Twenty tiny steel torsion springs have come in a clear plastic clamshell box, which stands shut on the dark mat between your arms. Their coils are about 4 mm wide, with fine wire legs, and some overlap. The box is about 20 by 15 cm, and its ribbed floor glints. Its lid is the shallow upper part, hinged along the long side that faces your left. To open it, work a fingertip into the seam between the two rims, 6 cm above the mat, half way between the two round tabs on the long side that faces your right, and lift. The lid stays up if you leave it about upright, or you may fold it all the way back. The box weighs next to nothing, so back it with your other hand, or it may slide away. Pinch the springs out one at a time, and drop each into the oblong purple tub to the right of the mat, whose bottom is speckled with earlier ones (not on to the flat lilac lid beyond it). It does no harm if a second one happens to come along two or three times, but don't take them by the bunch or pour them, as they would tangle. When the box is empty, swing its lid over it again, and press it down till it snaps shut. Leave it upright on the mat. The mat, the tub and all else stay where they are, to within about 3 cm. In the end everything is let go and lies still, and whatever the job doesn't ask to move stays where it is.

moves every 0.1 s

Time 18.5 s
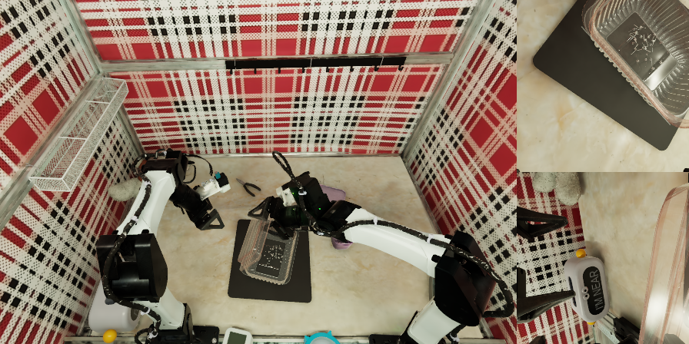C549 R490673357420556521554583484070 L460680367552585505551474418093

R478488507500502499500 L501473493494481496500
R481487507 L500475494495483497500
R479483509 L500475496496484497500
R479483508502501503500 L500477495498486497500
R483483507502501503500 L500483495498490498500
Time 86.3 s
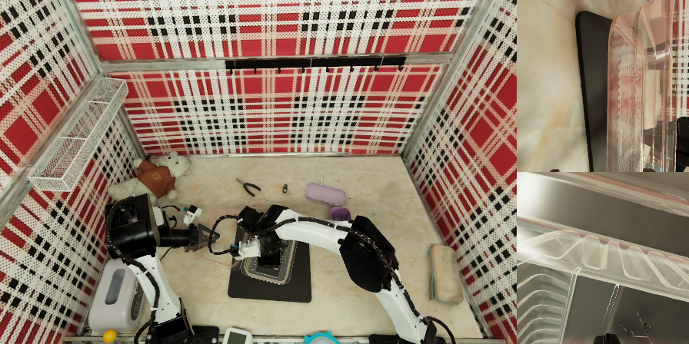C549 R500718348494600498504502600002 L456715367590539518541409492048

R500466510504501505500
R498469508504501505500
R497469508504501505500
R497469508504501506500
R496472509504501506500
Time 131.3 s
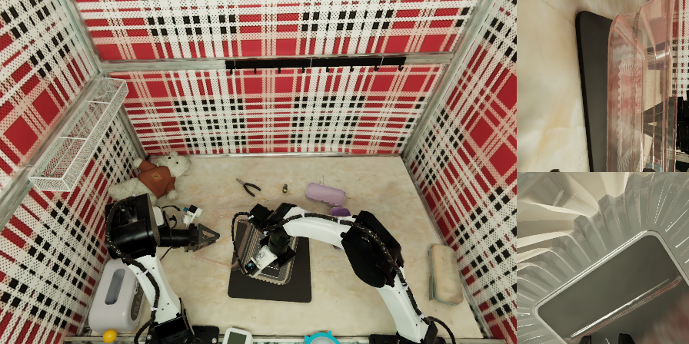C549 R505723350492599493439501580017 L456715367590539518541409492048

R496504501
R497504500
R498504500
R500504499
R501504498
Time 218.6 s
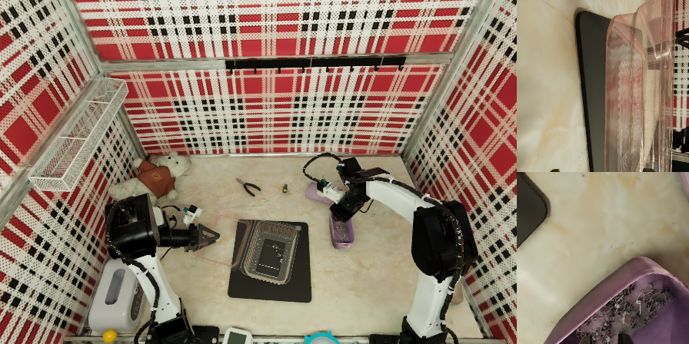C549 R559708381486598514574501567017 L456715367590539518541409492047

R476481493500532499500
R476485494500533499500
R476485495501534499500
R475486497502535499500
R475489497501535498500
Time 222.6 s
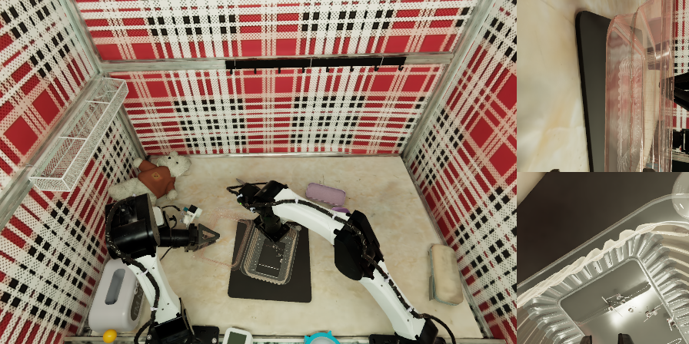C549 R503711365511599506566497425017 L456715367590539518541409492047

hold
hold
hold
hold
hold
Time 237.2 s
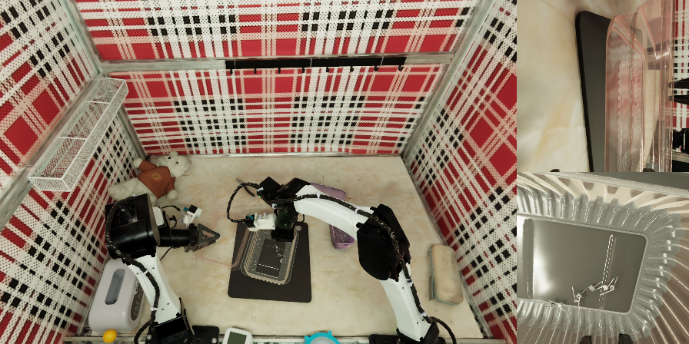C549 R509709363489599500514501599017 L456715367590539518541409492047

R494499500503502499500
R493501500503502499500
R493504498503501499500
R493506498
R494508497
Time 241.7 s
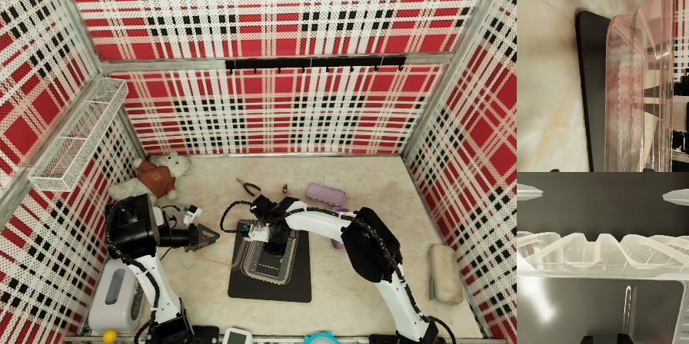C549 R505723360490599504526498597015 L456715367590539518541409492047

R501504498500500500495
R502504499500500499495
R502504499499500499495
R502504499499500499495
R503504500500500499495
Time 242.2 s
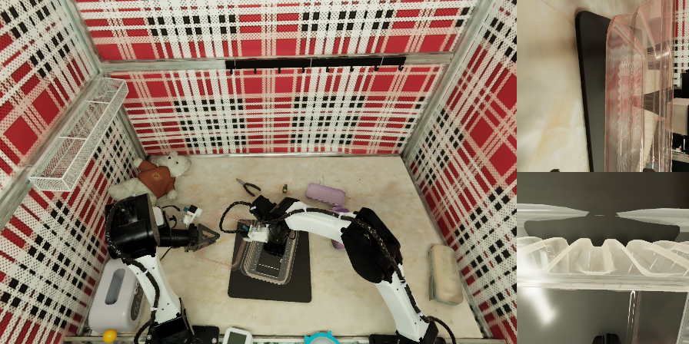C549 R504723360490599504525498597003 L456715367590539518541409492047

R503504500
R503504500
R503504500
R503497500500500499509
R503489500
R503478500
R503467500
R501458499
R496451499
R495456501502500502500
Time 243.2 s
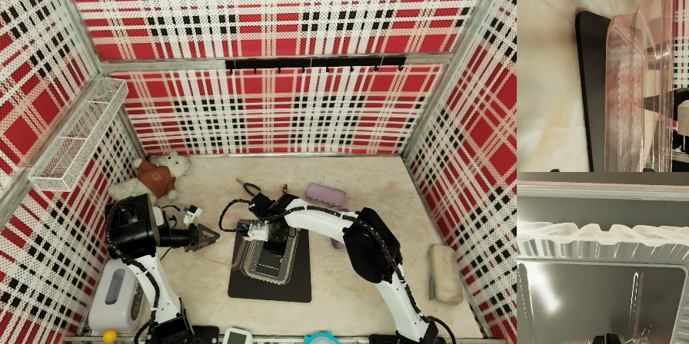C549 R505719359492600502525500597003 L456715367590539518541409492047

R497464501502500502500
R499470502503500502500
R498472503503501503500
R497472504504501503500
R496473505504500504500
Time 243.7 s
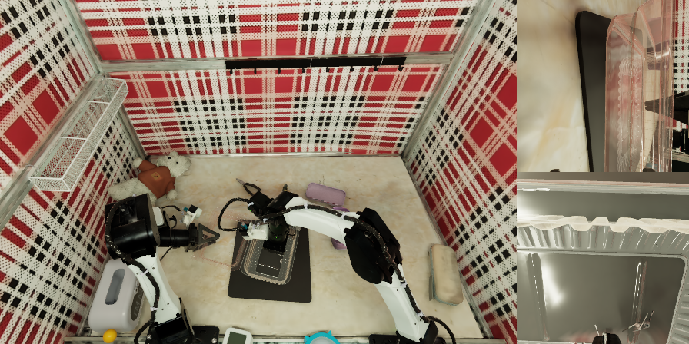C549 R505716358494600501526500597003 L456715367590539518541409492047

R496476505504500504500
R497483503503500503500
R498493502
R500501500
R501505499
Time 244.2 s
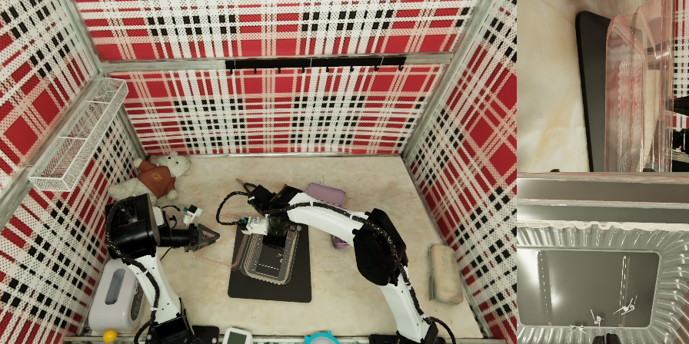C549 R504710359490599505526498597003 L456715367590539518541409492047

R500505499
R500504499
R500504500
R500504500
R500504500
R500504500
R500504500
R500504500
R505493501499501500500
R509481503499503500500
R523469509500506501500
R535457514501509503500
R545462519502510504500
R550472519502510504500
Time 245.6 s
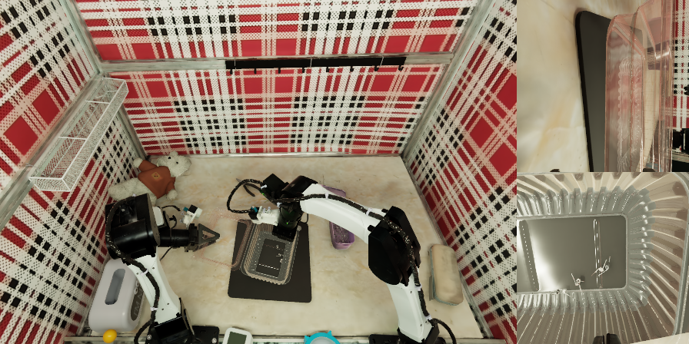C549 R514701363490599507534497594003 L456715367590539518541409492047

R548488515501508503500
R530497508500504503500
R527498510501503504500
R528495513502503505500
R535493515503504506500
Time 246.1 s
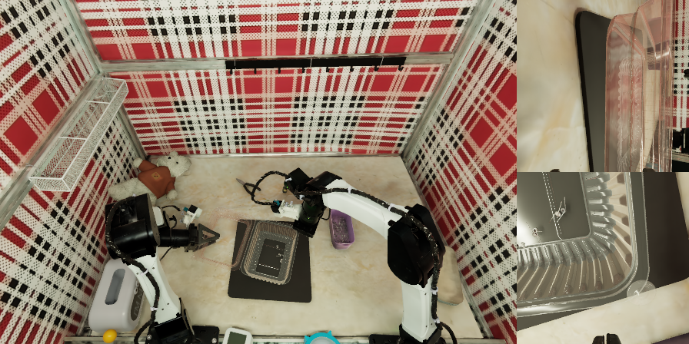C549 R528702366491599506543499590003 L456715367590539518541409492047

R527490514503503506500
R528491515504503506500
R529493515503503506500
R535495514503504505500
R527493512503503504500
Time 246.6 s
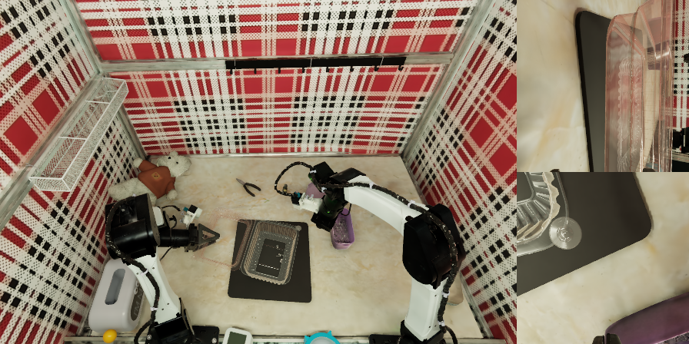C549 R542703371489599508551499586003 L456715367590539518541409492047

R528493513503503505500
R529493513503502505500
R535495514503503505500
R529494512503503504500
R523500510504502504500
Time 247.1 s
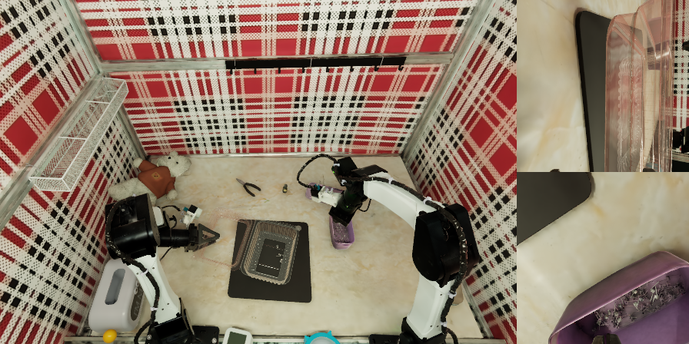C549 R558703376488599510560499580003 L456715367590539518541409492047

R518505508504501505500
R517509507503501505500
R518507509503502505500
R513503509504502504500
R506505506504500504500
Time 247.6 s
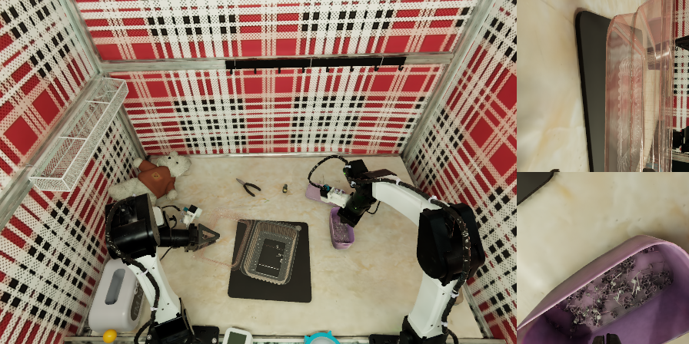C549 R564708378487598512563499577003 L456715367590539518541409492047

R502506503503499503500
R501506503503499503500
R501505503502500503500
R502506503502500503500
R502507502501500503500
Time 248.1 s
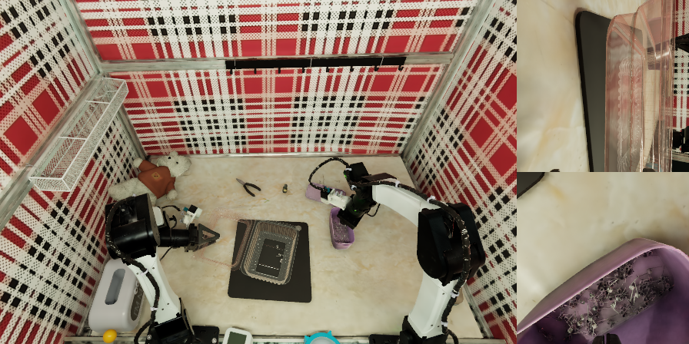C549 R565710379486598514564498577003 L456715367590539518541409492047

R503508502501500503500
R502506501501500503515
R501505501500500502515
R500503500500499502508
R500502500
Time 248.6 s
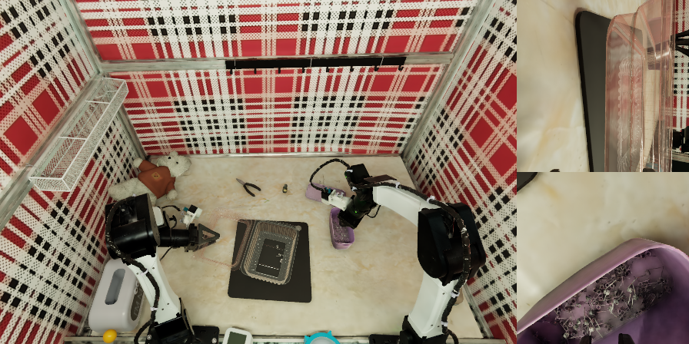C549 R565712379486598515564498577017 L456715367590539518541409492047

R500502500
R500502500
R501503499
R501502499
R501502499
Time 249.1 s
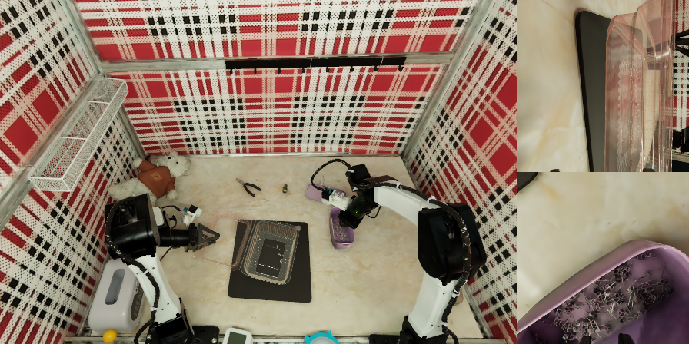C549 R565712379484598515564499577017 L456715367590539518541409492047

hold
hold
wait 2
R497489498499502500500
R493477497499503499500
R479472495499505499500
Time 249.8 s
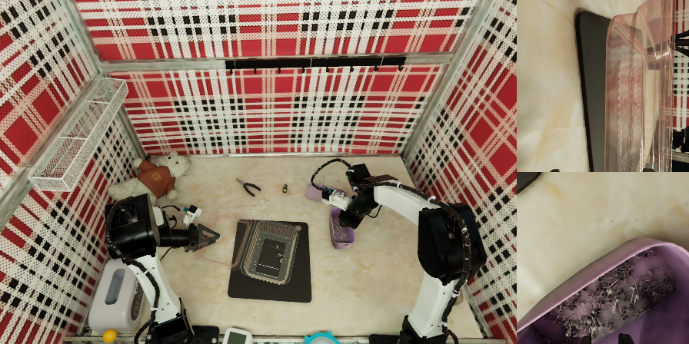C549 R565711378484598514564500577017 L456715367590539518541409492047

R466470494500508498500
R459472492499509498500
R458479490499511497500
R461485492498513496500
R462493492498514496500
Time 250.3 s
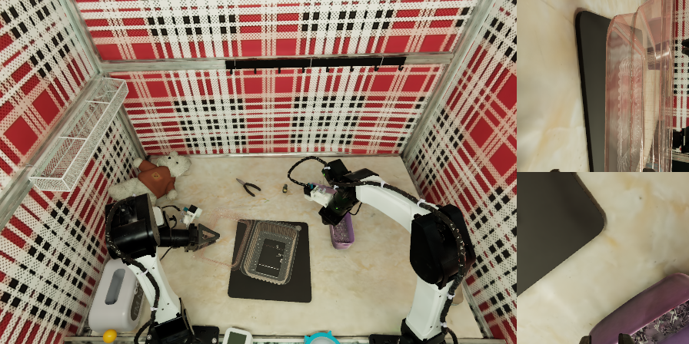C549 R547704376485598514568500573017 L456715367590539518541409492047

R473498495498512496500
R473499495498513496500
R469497496499513496500
R462495496499513496500
R469496495500510496500
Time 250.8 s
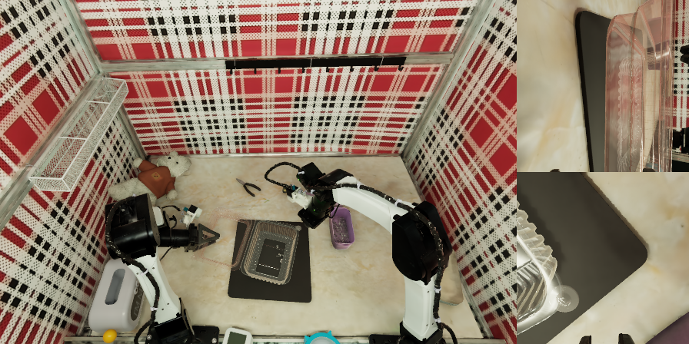C549 R532704374489599512575500567017 L456715367590539518541409492047

R470496494499511496500
R470497494499512495500
R463496495499513495500
R470497494499511496500
R476501492499510496500
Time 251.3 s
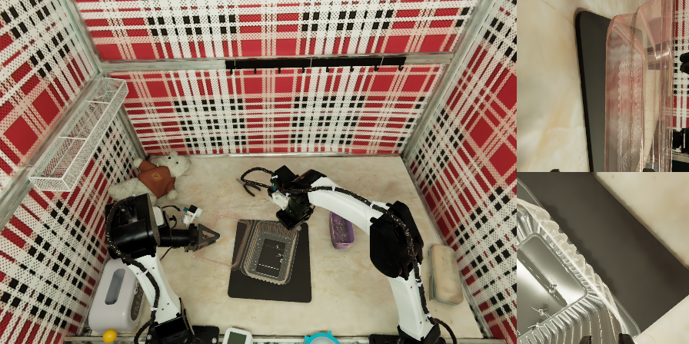C549 R517704372492599510580501560017 L456715367590539518541409492047

R483504492499509496500
R483506495500509496500
R483506495501507496500
R487503496501506497500
R492502497502505498500
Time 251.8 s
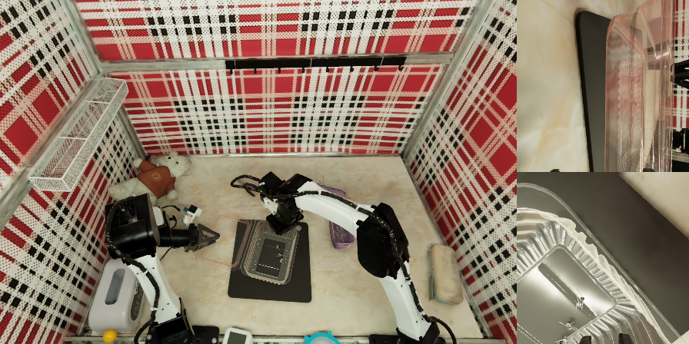C549 R511708369494600508584500555017 L456715367590539518541409492047

R495503499502504498500
R496505500502503498500
R496507498502502498500
R495509498502502498500
R495511497502502497500
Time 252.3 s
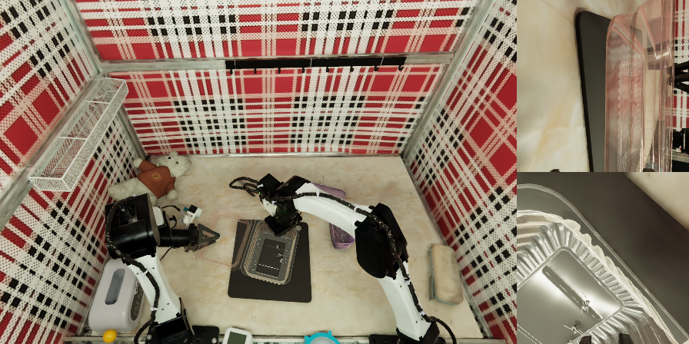C549 R510709368494600508584501554017 L456715367590539518541409492047

R496510498502502497500
R497509498502502497500
R499506499502502497500
R500505500502502498500
R500504500502502498500
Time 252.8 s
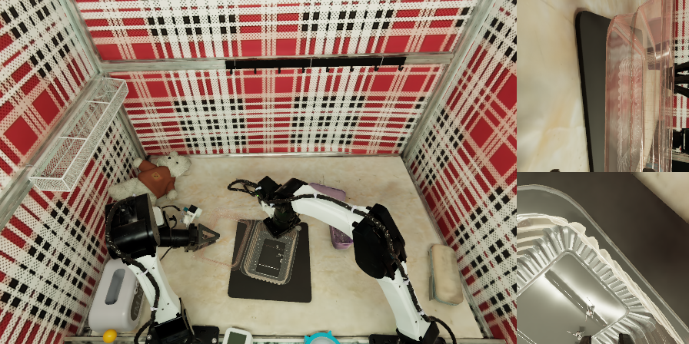C549 R509711368495600508585500553017 L456715367590539518541409492047

R500504500502502497500
R500502500502502498500
hold
hold
hold
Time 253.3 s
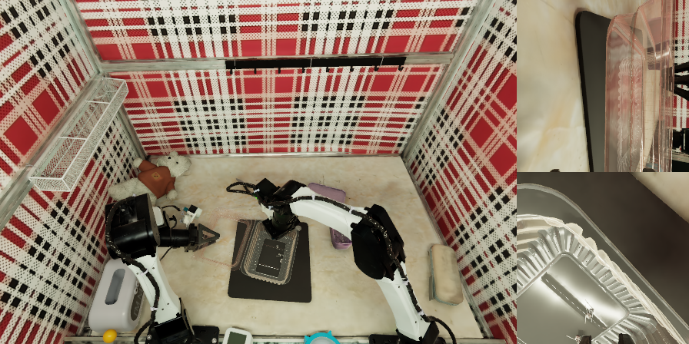C549 R509711368497599510585498552017 L456715367590539518541409492047

hold
hold
R499509497
R499517494
R499516494
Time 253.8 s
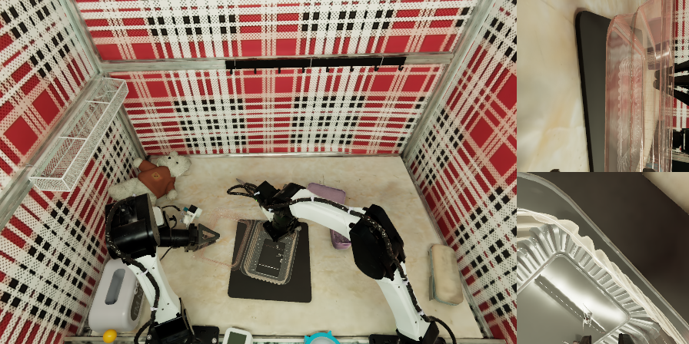C549 R510715366498600509586497552017 L456715367590539518541409492047

R496515494
R494512497
R495513497
R496512497
R496508499
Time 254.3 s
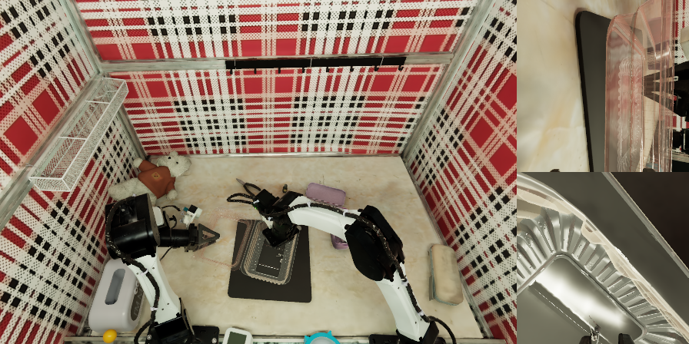C549 R509720364498600509586497552017 L456715367590539518541409492047

R496508500
R497508500
R498510500
R499511499
R499509499
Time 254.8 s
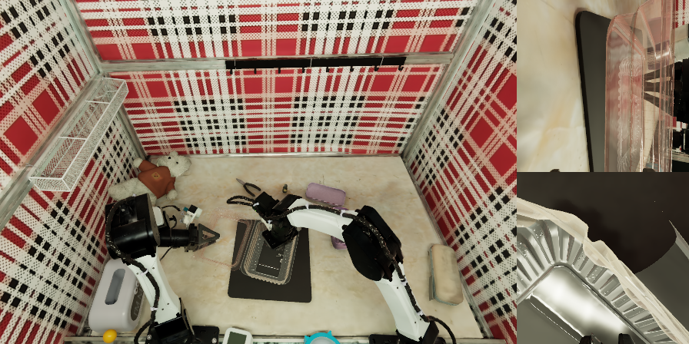C549 R509723365497599510586497551017 L456715367590539518541409492047

R499505499
R499504499
R499504499
R499504499
R499505498
R500504498
R500504498
R500504498
R500504498
R500504498
R500504498
R500504498
R500504498
R500504498499500500495
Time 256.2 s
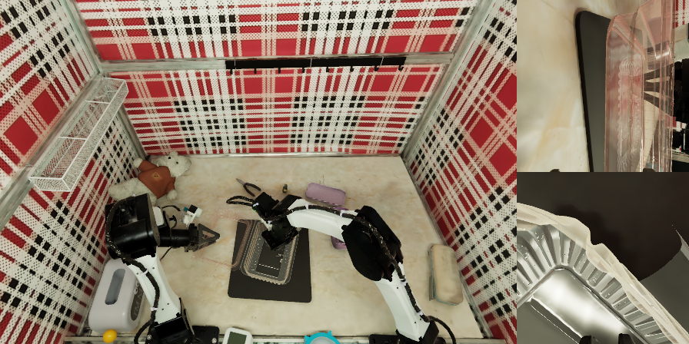C549 R508723365497599511586497552016 L456715367590539518541409492047

R500504498499500500495
R501504498499500500495
R502504499499500499495
R502504498499500499495
R503504498498500499495
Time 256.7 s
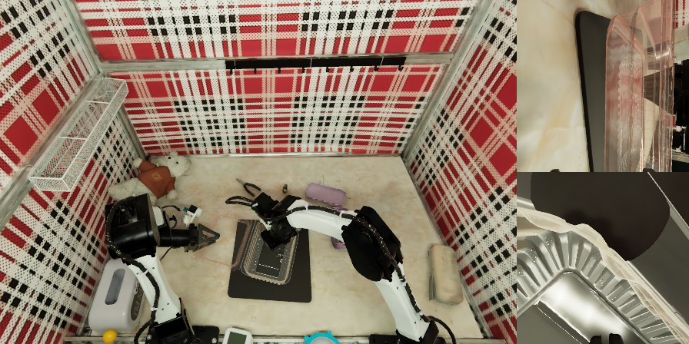C549 R507723365496599511585498552006 L456715367590539518541409492047

R504504498498500499495
R504504498498500499495
R504504498498500499495
R504496498498500498509
R504488498
R503476498
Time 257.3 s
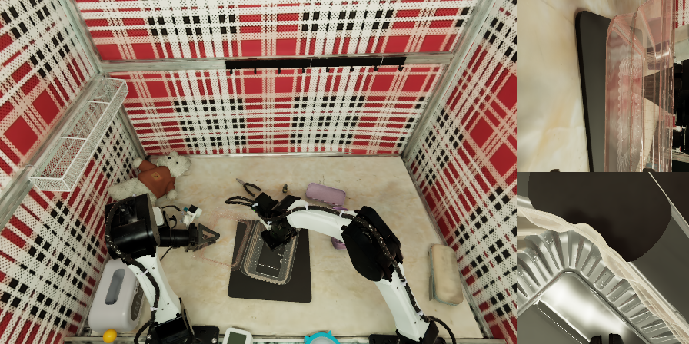C549 R508723364497599511585497552006 L456715367590539518541409492047

R502464498
R497457497
R492455495
R493462495502500503500
R494468496502500503500
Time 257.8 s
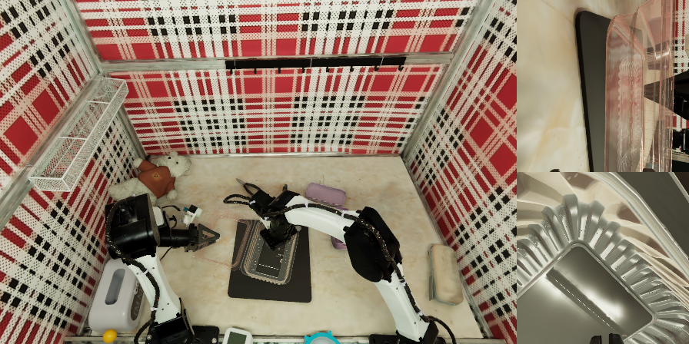C549 R508718362500600507585496552006 L456715367590539518541409492047

R495470500503500504500
R495470503504501504500
R494470504504500505500
R494470504504500505500
R493471505504500505500
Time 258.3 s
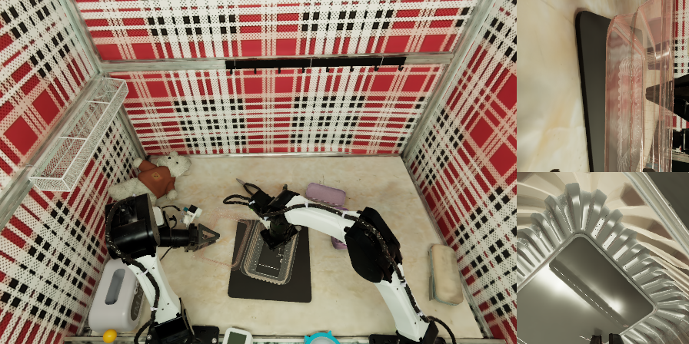C549 R508716361500600507586496552006 L456715367590539518541409492047

R494475505504500505500
R496485503503500503500
R500497500
R501505499
R501506499
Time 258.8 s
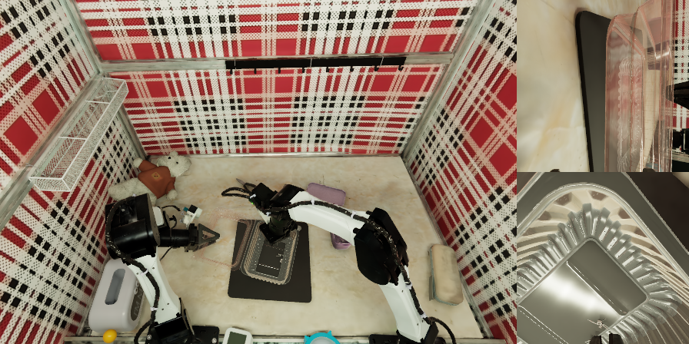C549 R506709363496599511586498552006 L456715367590539518541409492047

R501506499
R501506500
R501506500
R501506500
R501506500
R501506499
R501505499
R505495500499499499500
R509485501499498499500
R522472506500495500500
R533460512502493502500
R542462516503492504500
R547468516504491506500
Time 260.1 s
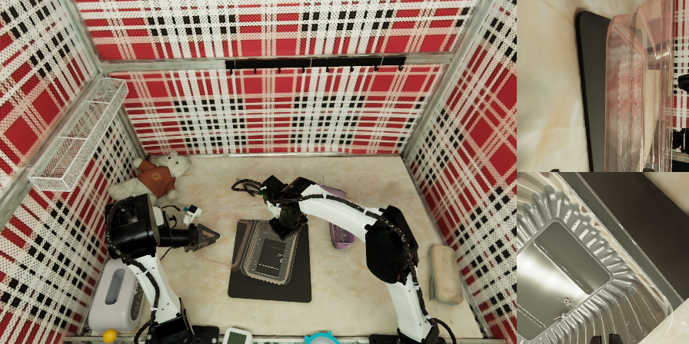C549 R514705365498599510584496554006 L456715367590539518541409492047

R545480513503490505500
R540489513503488505500
R536492515504488506500
R535491515504488507500
R535488516505488507500
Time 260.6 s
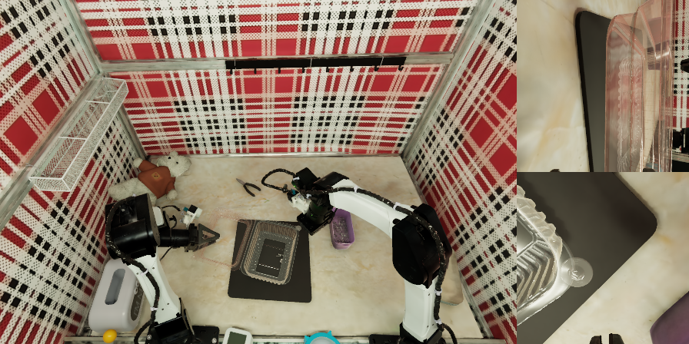C549 R537704369497600509580497560006 L456715367590539518541409492047

R534487517506488508500
R534488516506487507500
R535489515506487507500
R535490515506487507500
R535490515506487507500
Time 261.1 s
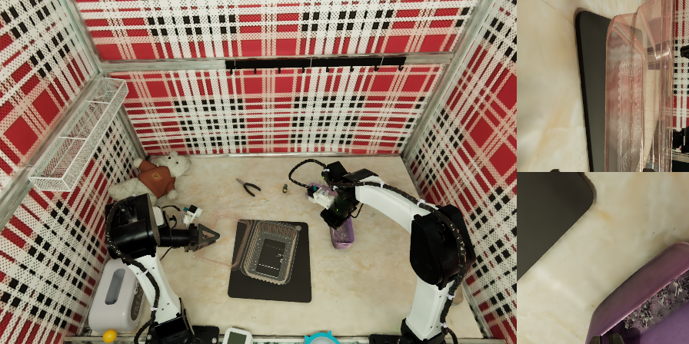C549 R554704373492599510574499567006 L456715367590539518541409492047

R530497513506488506500
R522502511506488506500
R515505508505489506500
R510503508506490506500
R506500508506492506500
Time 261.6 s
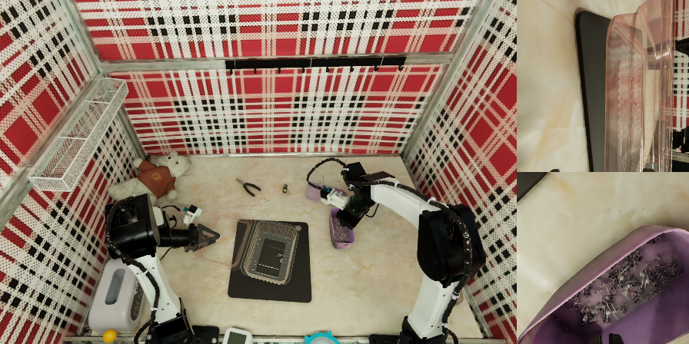C549 R564709376489599511569499573006 L456715367590539518541409492047

R503501506505493505500
R500500505504495505500
R499501505504495505500
R499503504503496504500
R499504503503497504500
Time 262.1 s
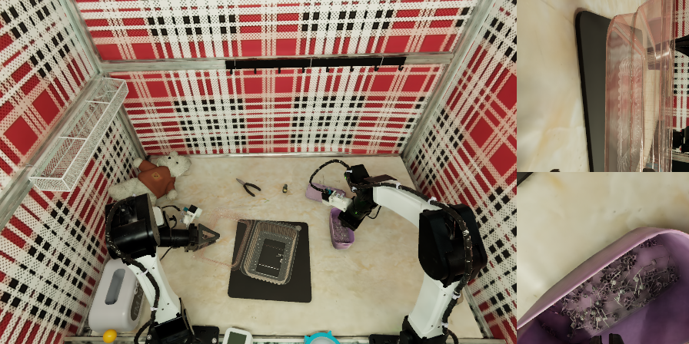C549 R566711377488598513566498575006 L456715367590539518541409492047

R499505503502497504500
R500505502502497504500
R499502502501498504514
R499501501501498504514
R498500501501498504508
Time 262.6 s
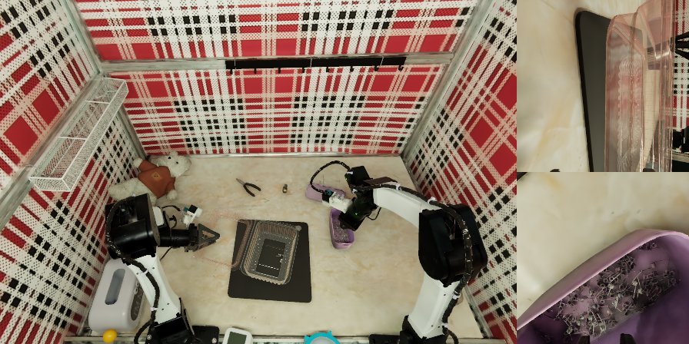C549 R566713377487598514565498576019 L456715367590539518541409492047

R498500501501498503500
R499500501500498503500
R499499500500499503500
hold
hold
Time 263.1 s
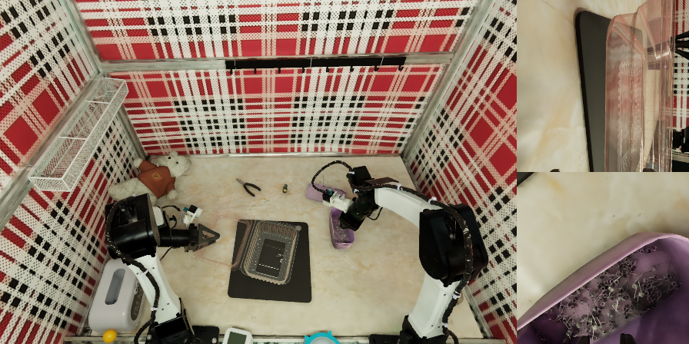C549 R566713377484598514564499577019 L456715367590539518541409492047

hold
hold
hold
hold
R496487499500501499481
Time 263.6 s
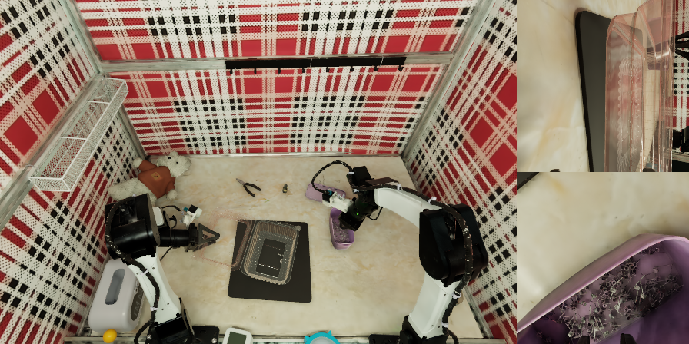C549 R565713377483598514564500577013 L456715367590539518541409492047

R493475497500503499481
R480471494500507498495
R468468492500511498500
R461470489500513498500
R461477488500516497517
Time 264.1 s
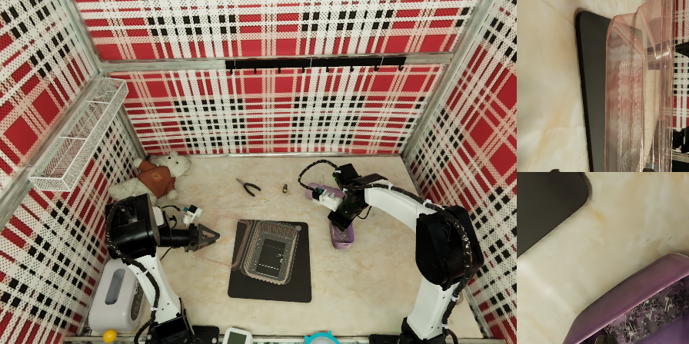C549 R554707374485598512568501574002 L456715367590539518541409492047

R463483488500518497517
R463486489500519496512
R473489494500516497500
R472492495500516497500
R471498493498517496500
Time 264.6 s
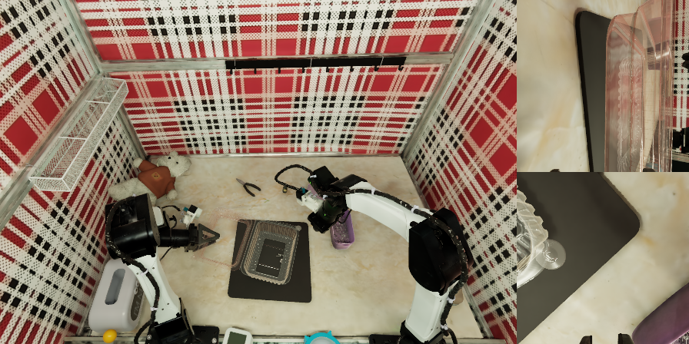C549 R541703370488598513576501565017 L456715367590539518541409492047

R465501490498518495500
R470500492498514496500
R471499492499515496500
R470498493499516496500
R465498491499517495500
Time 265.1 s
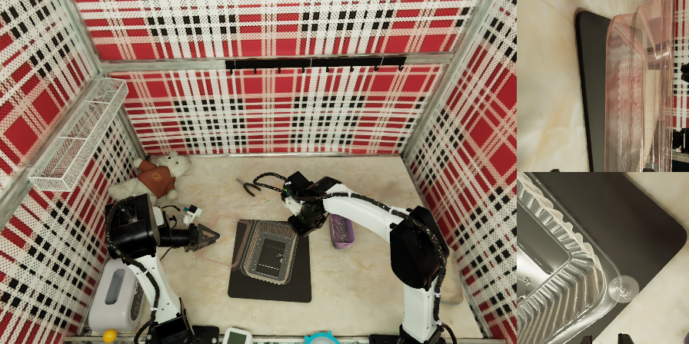C549 R527704366492599511585501553017 L456715367590539518541409492047

R471499491499514496500
R476504490499513496500
R483507492499513495500
R483508495500512495500
R483508495501510496500
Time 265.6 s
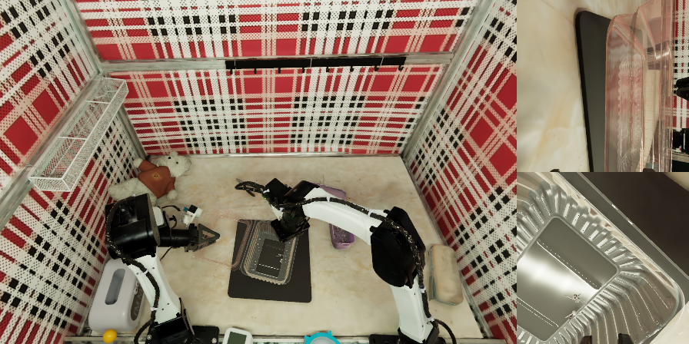C549 R515705362495599509590501543017 L456715367590539518541409492047

R488505496502507497500
R494505498502506497500
R496506501502505497500
R496508502502504497500
R496510501502503497500
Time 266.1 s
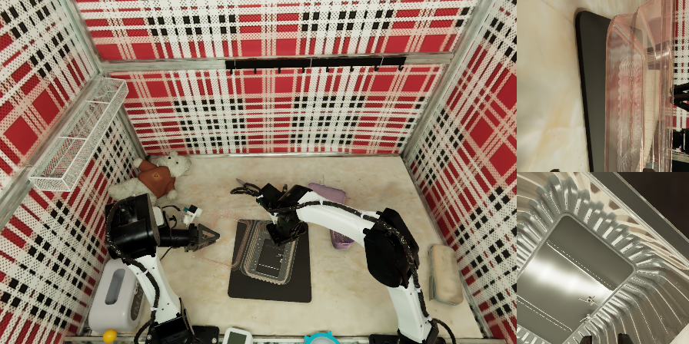C549 R511708359497600508592500539017 L456715367590539518541409492047

R495510500503503497500
R495510500503502498500
R496511500503502498500
R499511500502502497500
R500509501502502497500
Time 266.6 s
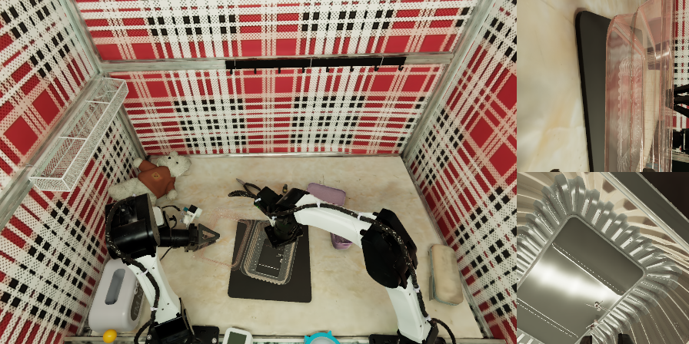C549 R510710359496600509592500539017 L456715367590539518541409492047

R500507501502502497500
R501506501502502497500
R501506501502502497500
R501506501502502496500
R501506500501501497500
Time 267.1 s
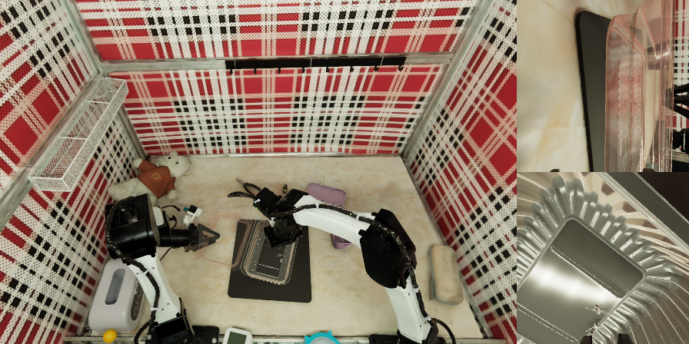C549 R510711359498600510593499538017 L456715367590539518541409492047

R501504501
hold
R500498502
R500498501
R500498501
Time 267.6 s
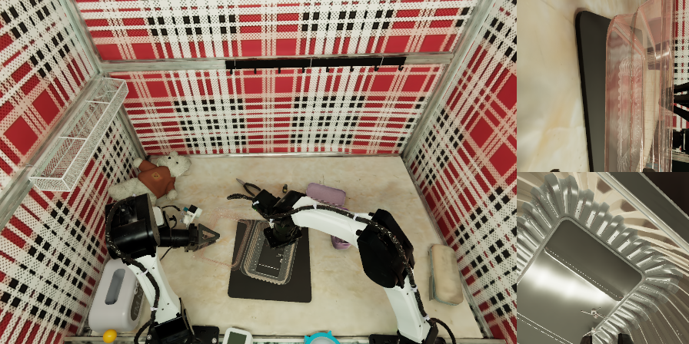C549 R510712359499599510593497537017 L456715367590539518541409492047

R499498501
R499498501
R499498501
R499498501
R499498501
R499498501
R498507499
R497516497
R497517496
R499522494
R499523493
R499523492
